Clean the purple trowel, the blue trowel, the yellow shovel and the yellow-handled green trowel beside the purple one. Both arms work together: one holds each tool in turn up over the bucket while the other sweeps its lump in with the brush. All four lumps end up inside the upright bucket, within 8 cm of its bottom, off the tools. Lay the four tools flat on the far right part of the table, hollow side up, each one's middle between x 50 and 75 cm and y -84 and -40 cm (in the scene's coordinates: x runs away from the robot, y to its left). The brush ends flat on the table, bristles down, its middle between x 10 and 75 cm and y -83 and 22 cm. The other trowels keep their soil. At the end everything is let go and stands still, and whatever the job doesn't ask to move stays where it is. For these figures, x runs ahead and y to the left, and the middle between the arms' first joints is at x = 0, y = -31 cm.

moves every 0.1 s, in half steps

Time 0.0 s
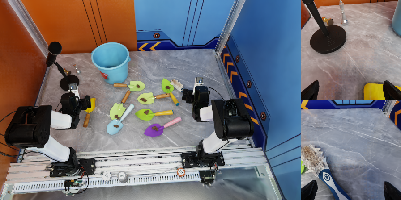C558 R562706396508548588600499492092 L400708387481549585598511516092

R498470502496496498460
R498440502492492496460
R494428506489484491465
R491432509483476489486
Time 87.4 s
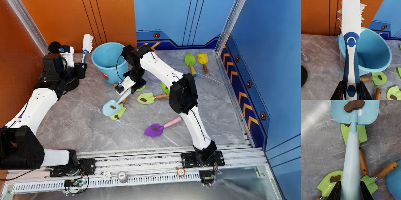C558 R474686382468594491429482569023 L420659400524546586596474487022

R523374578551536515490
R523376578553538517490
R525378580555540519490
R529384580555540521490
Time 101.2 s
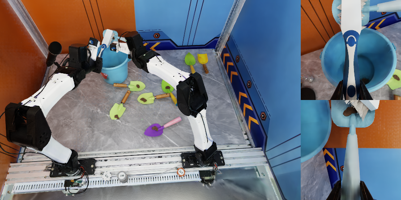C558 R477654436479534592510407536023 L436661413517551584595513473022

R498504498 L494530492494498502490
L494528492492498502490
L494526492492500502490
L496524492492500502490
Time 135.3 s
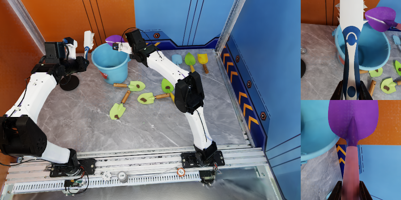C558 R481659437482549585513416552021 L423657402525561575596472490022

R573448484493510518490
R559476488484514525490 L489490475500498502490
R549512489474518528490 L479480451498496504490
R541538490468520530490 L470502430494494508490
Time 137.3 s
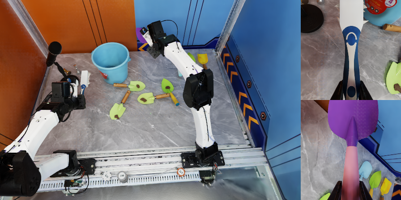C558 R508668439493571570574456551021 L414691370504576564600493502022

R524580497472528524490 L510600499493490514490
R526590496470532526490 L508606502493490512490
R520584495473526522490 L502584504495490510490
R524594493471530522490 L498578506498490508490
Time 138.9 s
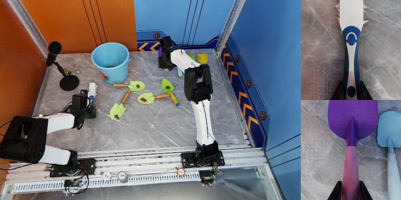C558 R524705440498587548600498508021 L417718372496578562600500507022

R503574488488504503490
R501566490490502503490
R501562488490502503490
R501564488490502501490
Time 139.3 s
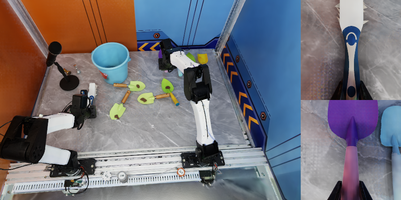C558 R524709441497587548600499507021 L417718372496579562600500507022

R503566488490502501490
R503568486488500501490
R503566484488500501490
R503558484488500501490
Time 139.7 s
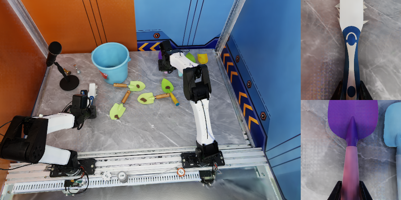C558 R524712442497587548600499507021 L416718371496579561600500507022

R503552482488500501490
R503548482488500501490
R503546482488500501490
R503548482488500499490
R503548482488500499490
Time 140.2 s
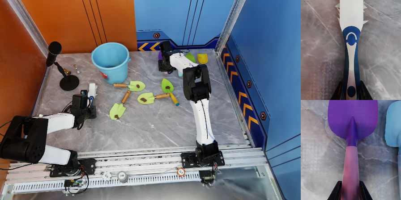C558 R524713441497588548600500507021 L416718371496579561600500507022

R503544482490500499490
R503530486492502500490
R502510494
hold
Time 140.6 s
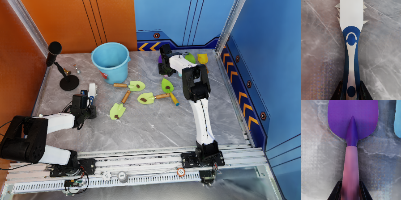C558 R524718439497590544600500507021 L416718371496579561600500507022

hold
R500498500500500500523 L502500500500502500523
R500498500500500500523 L502500500500502500523
R500498500500500500520 L502500500500500500520
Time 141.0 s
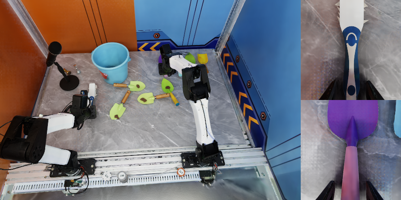C558 R524718439497590544600500507042 L416719371496579561600500507043

L502498502
L502496504
L500496504
R500466492 L500466494
R501432486 L501434484
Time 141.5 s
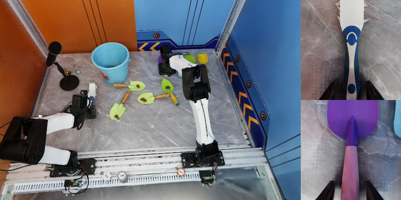C558 R524718439498590543600500506042 L416716371496579561600500507043

R501394480 L501402476
R501354482 L502392470
R499318484508500502500 L498398460492500504500
R497348488510500503500 L494448460484498505500
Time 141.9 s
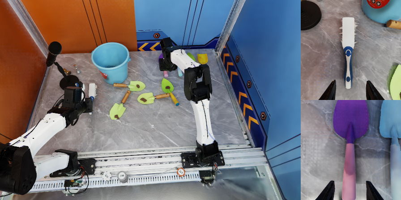C558 R524704438498590543600500506042 L418695370498574567600498506043

R497354478 L493448457482498505500
R500410472 L490480463482498505500
R499442476 L492488471488498503500
R499464478 L493500482492498504500
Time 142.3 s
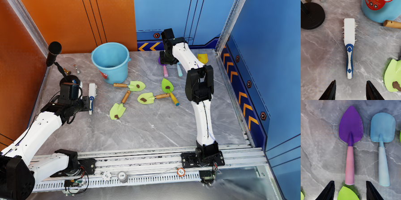C558 R525693437498590544600500506042 L417690367497578563600499506043

R497468482 L495508486494498502500
R495464488 L496504494
R494464492
R496462496
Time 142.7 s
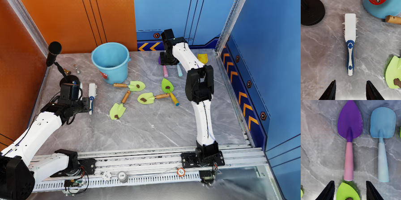C558 R525693435498591542600499506042 L417691365496579561600500506043

R496464498506498502500
R496474500
R496488502
R496502500
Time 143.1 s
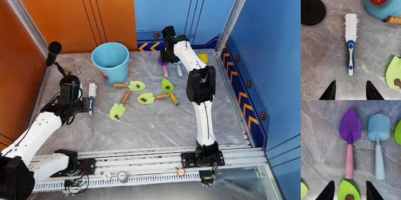C558 R525688436497589545600500506042 L417690365496579561600500507043

R498508500
R498510500
R498510500
R498510500
R498510500
R498510500
R500510500
R500510500
R500510500
R500510500
R500508500
R500508500
R500508500
R500508500
R500508500
R500508500
R500508502
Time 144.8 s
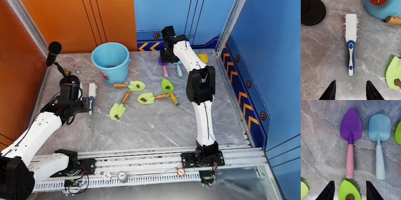C558 R525688435497589545600500506042 L417690365496579561600500507043

R500508500
R500504500
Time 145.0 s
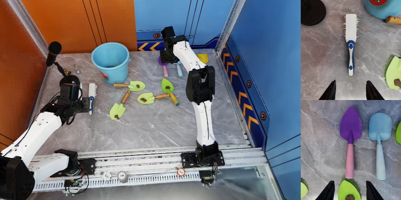C558 R525689435497590544600500506042 L417690365496579561600500507043

done
